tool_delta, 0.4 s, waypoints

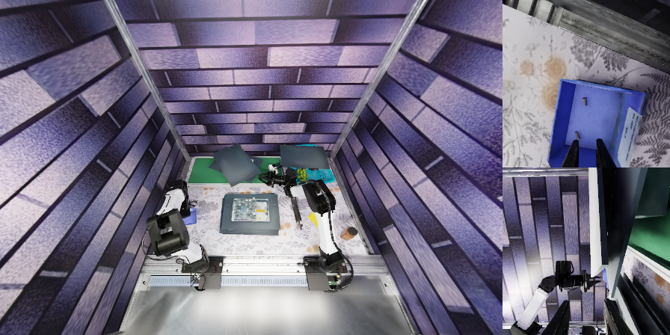R 46 783 548, -98 0 19, 0 100 -1, 32. L -401 839 327, -29 95 -11, -38 -1 93, 17. Camera 920, -1 78 63, 100 2 0

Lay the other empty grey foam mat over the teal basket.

R500503501500500501501 L500500500500500500501
